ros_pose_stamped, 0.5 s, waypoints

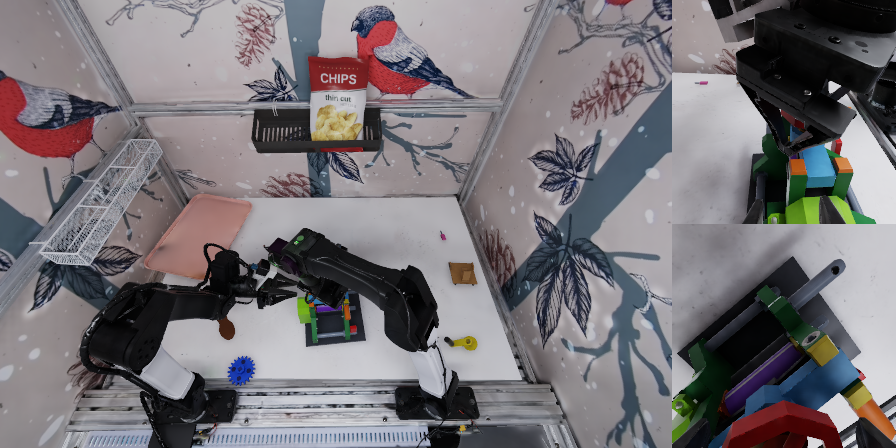R 237 -35 152, 12 -24 -96, -55 -82 14, 75. L 258 65 149, 0 -99 -12, -100 -1 3, 31. Camera -127 -58 881, 64 0 -77, -1 -100 -1
right_pose: {position: {x: 0.2365, y: -0.0353, z: 0.1524}, orientation: {x: 0.950, y: -0.283, z: 0.090, w: 0.100}}
right_gripper: {position: 0.0752}
left_pose: {position: {x: 0.2582, y: 0.0646, z: 0.1490}, orientation: {x: 0.539, y: -0.521, z: 0.461, w: 0.475}}
left_gripper: {position: 0.0307}

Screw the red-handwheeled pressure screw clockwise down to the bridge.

right_pose: {position: {x: 0.2366, y: -0.0321, z: 0.1595}, orientation: {x: 0.969, y: 0.233, z: 0.023, w: 0.079}}
right_gripper: {position: 0.0756}
left_pose: {position: {x: 0.2583, y: 0.0648, z: 0.1491}, orientation: {x: 0.536, y: -0.522, z: 0.467, w: 0.471}}
left_gripper: {position: 0.0304}
